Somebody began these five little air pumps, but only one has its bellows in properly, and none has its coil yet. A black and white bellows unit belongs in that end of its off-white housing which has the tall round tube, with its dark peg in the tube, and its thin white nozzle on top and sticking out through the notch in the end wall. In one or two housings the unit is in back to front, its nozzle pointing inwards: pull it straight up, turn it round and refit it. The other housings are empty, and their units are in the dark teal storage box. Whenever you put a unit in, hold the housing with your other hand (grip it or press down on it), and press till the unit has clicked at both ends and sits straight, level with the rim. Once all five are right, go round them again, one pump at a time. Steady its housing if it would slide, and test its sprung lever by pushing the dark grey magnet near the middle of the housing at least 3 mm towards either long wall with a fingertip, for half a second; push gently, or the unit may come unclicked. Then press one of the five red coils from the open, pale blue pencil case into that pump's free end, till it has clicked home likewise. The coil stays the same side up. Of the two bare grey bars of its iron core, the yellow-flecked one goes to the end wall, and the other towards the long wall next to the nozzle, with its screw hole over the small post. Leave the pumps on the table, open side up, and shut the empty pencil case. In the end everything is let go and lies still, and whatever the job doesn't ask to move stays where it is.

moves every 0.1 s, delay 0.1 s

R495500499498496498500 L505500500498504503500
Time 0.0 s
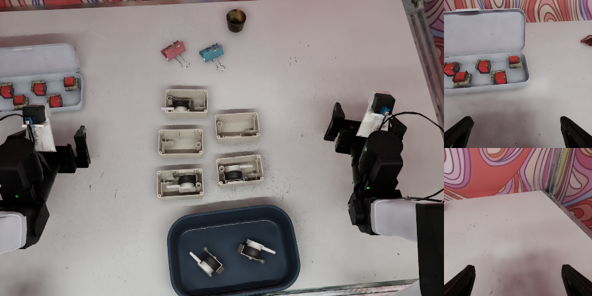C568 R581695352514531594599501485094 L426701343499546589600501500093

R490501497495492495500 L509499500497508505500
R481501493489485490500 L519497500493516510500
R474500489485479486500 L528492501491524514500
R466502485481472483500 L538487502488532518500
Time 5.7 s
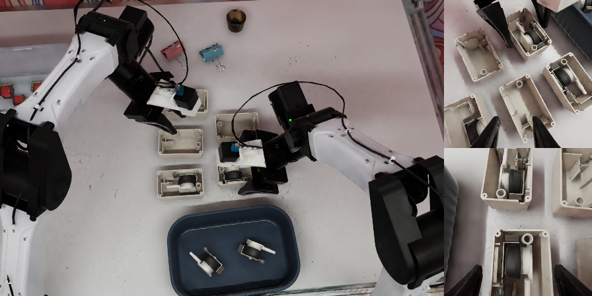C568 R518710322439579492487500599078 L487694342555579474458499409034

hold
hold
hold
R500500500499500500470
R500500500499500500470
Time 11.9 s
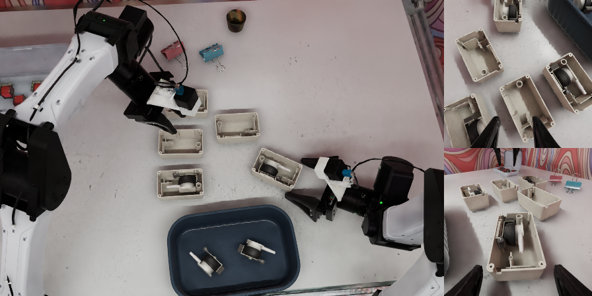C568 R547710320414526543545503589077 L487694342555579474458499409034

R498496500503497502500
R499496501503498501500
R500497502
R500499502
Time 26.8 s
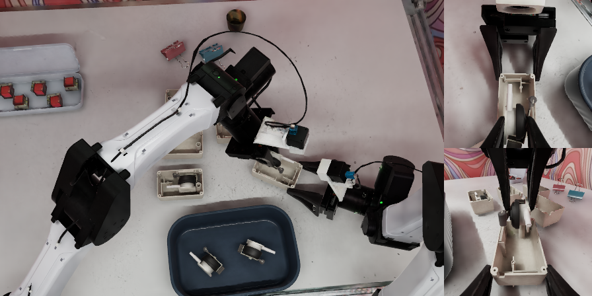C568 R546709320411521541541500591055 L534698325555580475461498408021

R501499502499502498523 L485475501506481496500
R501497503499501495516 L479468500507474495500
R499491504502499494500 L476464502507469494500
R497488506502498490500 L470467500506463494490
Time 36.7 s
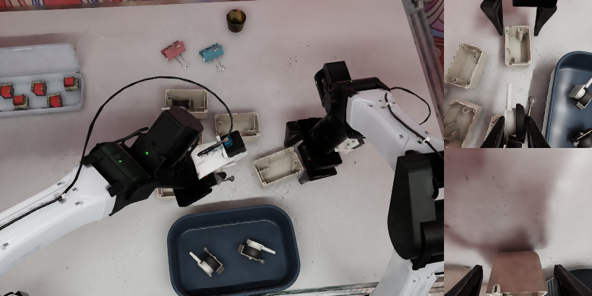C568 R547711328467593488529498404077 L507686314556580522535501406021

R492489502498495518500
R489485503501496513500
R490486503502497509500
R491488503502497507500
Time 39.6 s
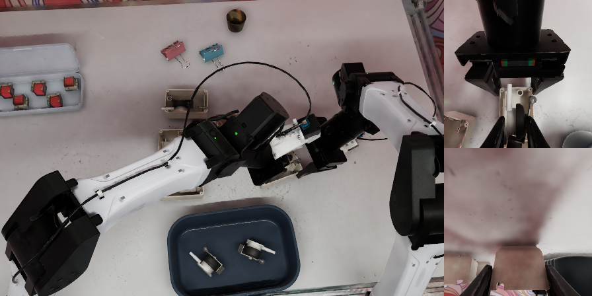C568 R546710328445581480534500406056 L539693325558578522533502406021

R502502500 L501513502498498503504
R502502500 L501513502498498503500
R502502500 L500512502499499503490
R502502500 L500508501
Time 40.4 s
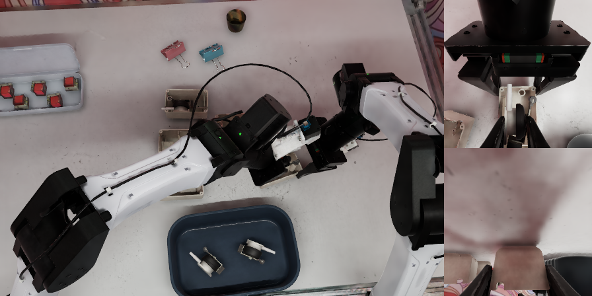C568 R546710328445581480534500406056 L539697326555580522535501406021

R503502500 L500499500500500500504
R503502500 L500499500500500500490
R502502500 L501500501500500499493
R502502500 L502501502500501499493
R502502500 L503504505500501499493
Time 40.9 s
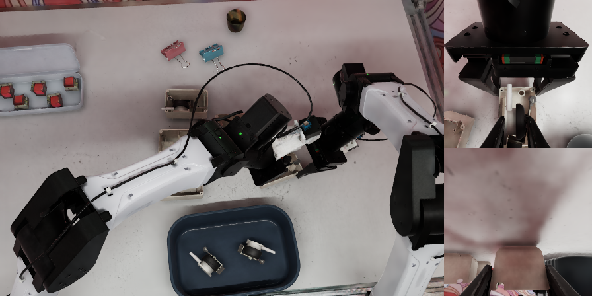C568 R546710328445581480534500406056 L539696326556580522535501406021

R502502500 L504507507
R502502500 L504511507
R502502500 L504514507500502498490
R502501501 L504513506
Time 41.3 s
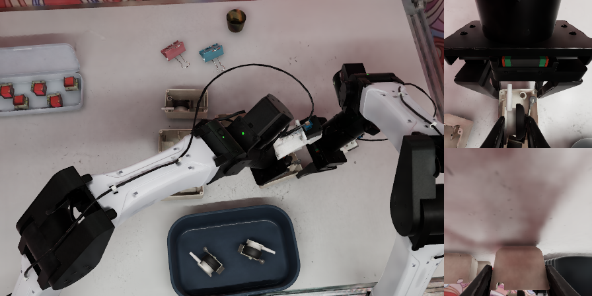C568 R546710328445581480534500406056 L540699327555581521534501406021

R502501501 L503511506501502498490
R502501500 L501510504
R501501500 L499511502
R501501500 L498510502
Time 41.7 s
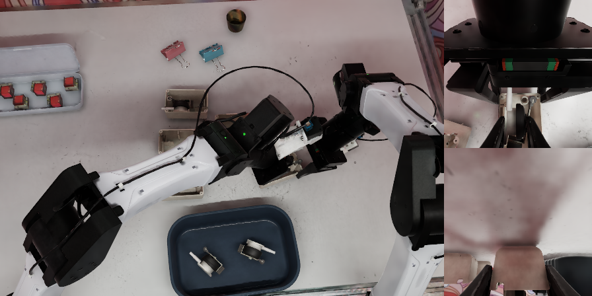C568 R546710328445581480534500406056 L541700328556580522534502406021

R502501500 L497510501
R502501501 L496511501
R502501501 L496511500
L496511500
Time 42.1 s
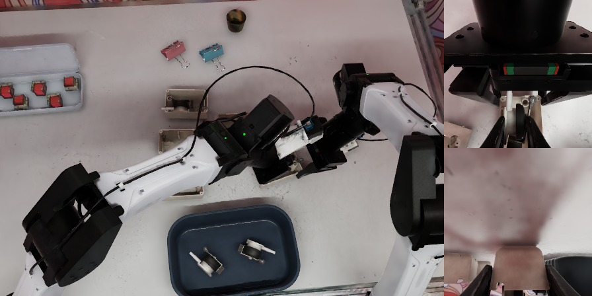C568 R546710328445581480534500406056 L541700328557579522534502406021

R502501500 L496509500
L498505500
hold
hold
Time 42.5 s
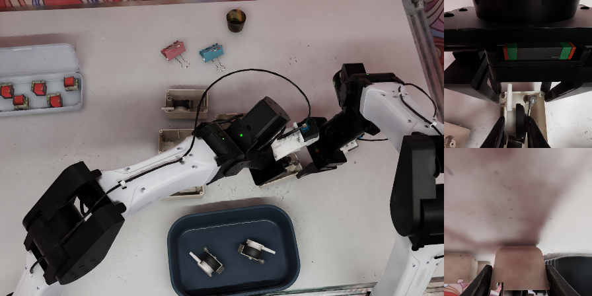C568 R546710328445581480534500406056 L540703328556580521533501406021

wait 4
L500500500
L500501501
L500502501
L500504502
L499506502
L499508503
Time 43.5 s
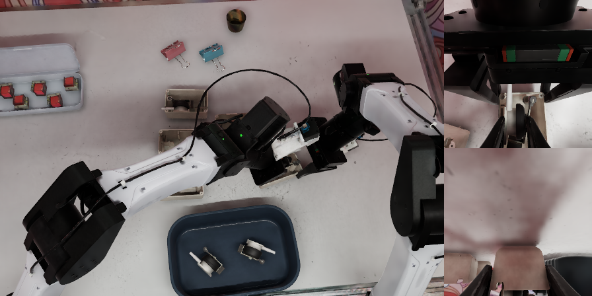C568 R546710328445581480534500406056 L540703328557580521533501406021

L498508502
L498506502
L499504502
L500501502
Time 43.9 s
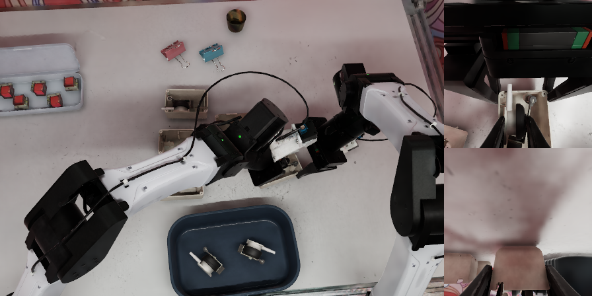C568 R546710328445581480534500406056 L540705328556580521533501406021

L500501501500500500514
L500501501500500500511
L500502502500499500506
L498502504
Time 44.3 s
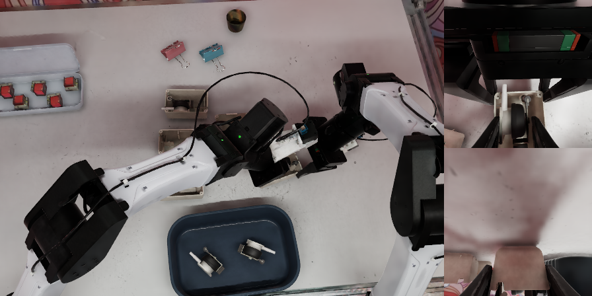C568 R546710328445581481533500406056 L540705328558579519532500405032

L498502504
L498502503
L498500502
L498498502
L500493503501498499500
L501488503502498497500
L502484503502498494500
L503480502503497491500
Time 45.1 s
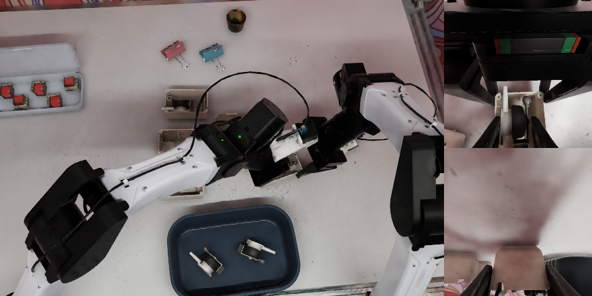C568 R546710328445581481533500406056 L541705328558579519532500405031

L500481501502497492500
L498482500501497493500
L498482500501498495500
L498482500500498496500
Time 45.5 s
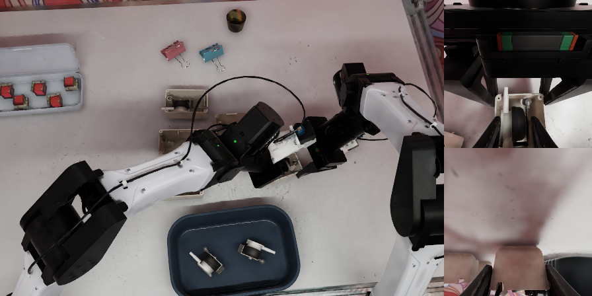C568 R546710328445581481533500406056 L541705328562576522533500406031

L499482500500498497500
L498482500500498497500
L498482500500499497500
L499482500500499497500
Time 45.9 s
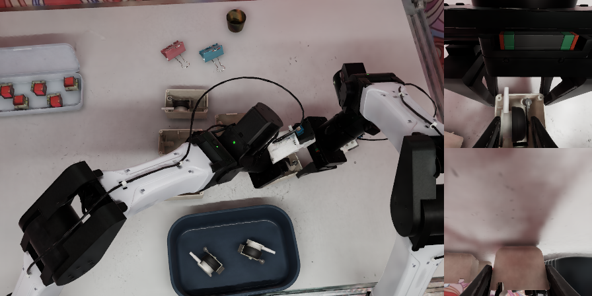C568 R546710328445581481533500406056 L541705328562575522534500406031

L499483500
L500487499
L501493496
L501500495
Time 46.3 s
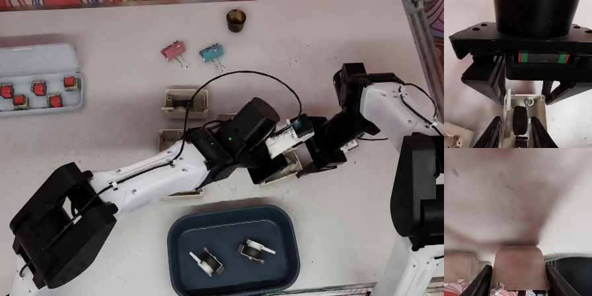C568 R546710328445581481534501406056 L540700329564573525536500407031

L501504495
L501504496
L501503497
L501503498
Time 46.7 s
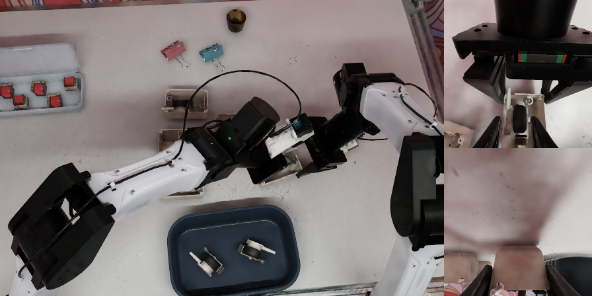C568 R546710328445581481534501406056 L540700329563573525536500407031

L501502498
L501502499
L501502499
L501502499
L500502499
hold
L500502500
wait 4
L501502500501500500469
L501503500501500500469
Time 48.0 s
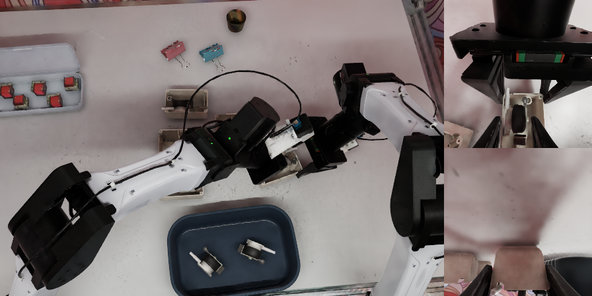C568 R546710328445581481534501406056 L540700329564573524536499407031

L501506501501500500488
L502507502
L502511502
L502516502
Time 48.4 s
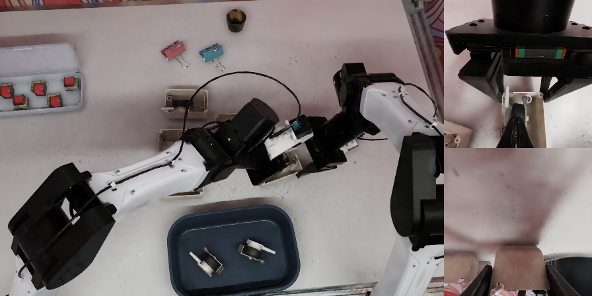C568 R546710328445581481534501406056 L540701329563574524536499407000

L498525499499500502500
L495531497498500504500
L489538493496500508500
L482550488493499512500
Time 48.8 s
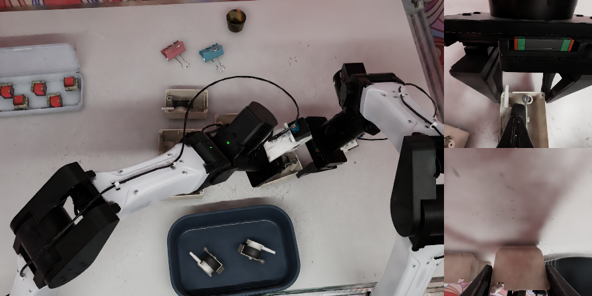C568 R546710328445581481534501406056 L540703329564573524536500407000

L475562483491499516500
L468574478488499520500
L462583474486499524500
L457590471484499527500
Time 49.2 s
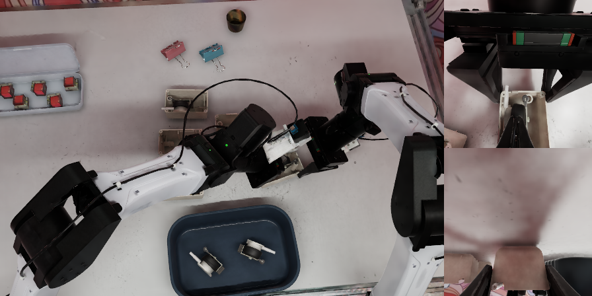C568 R547710328446582481533500406056 L540704328566571525535500406000

L455593469483499528500
R498501499 L453597467482499529500
R498501500 L452596467482499530500
R497501500 L452596467482499530500
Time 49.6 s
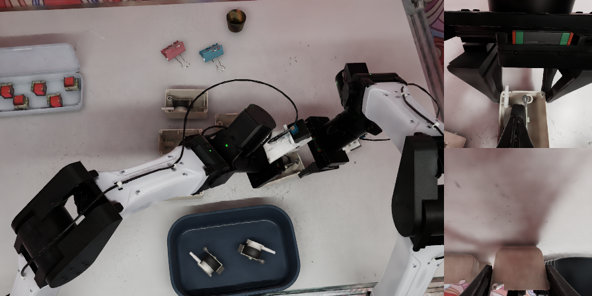C568 R547710328446582481533500405056 L541704328567570524535500406000

R497501500 L451596467482498530500
R497501500 L451596467482498530500
R497501500 L451596467482498530500
R497501500 L451596467482499530500
R497501500 L451596467482499530500
R497501500 L451596467482498530500
R497501500 L449598466482498531500
R496501500 L447600465481498532500
R496501500 L443606462480498534500
R496501500 L439611459479498536500
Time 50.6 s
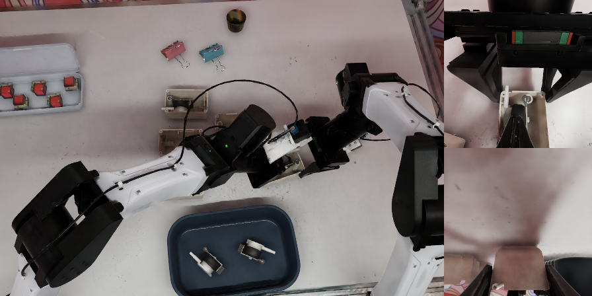C568 R547710328446582481532500405056 L541704328567570524534500406000

R496501500 L435616456477498538500
R496501499 L432620454476498540500
R496501500 L430620453476498540500
R496501499 L429619452476498541500
R496501500 L429619452476498541500
R496501499 L428619452476498541500
R496501500 L428619452476498541500
R496501499 L428617454477498540500
R495501499 L428617454477498541500
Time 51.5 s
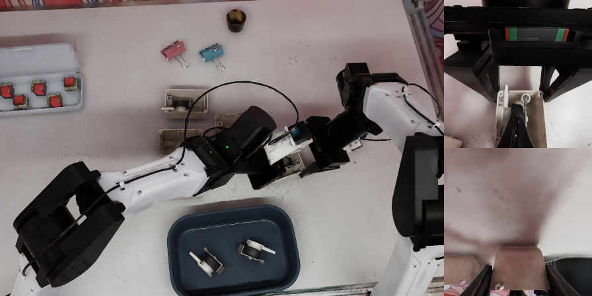C568 R548710328446582481532500405056 L541705328567570524534499406000

R495501499 L427617454477498541500
R495501499 L427617454477497541500
R495501499 L427617454477497541500
R495501499 L431611457478498539500
R495501499 L435604460479498536500
R495501499 L444589466482498532500
R495501499 L453574472485498527500
R495501499 L464558480488498522500
R495501499 L473541487491498517500
R495501499 L480524492494498513500
R495501499 L488507498496498509500
